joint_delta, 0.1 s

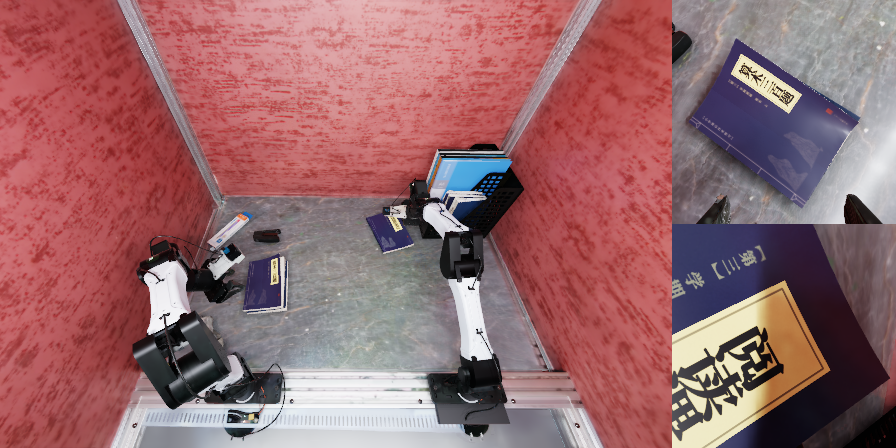R joints 5 153 131 -34 -2 -82, 633 -236 13, 55 9 -83, 84 -5 55, 0. L joints 36 78 60 -68 40 84, 250 346 167, 40 -50 -77, -77 -63 1, 59. Camera -119 62 883, 63 -1 -78, 0 -100 1

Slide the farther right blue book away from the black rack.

R509498488493499509500 L500500500500500500501
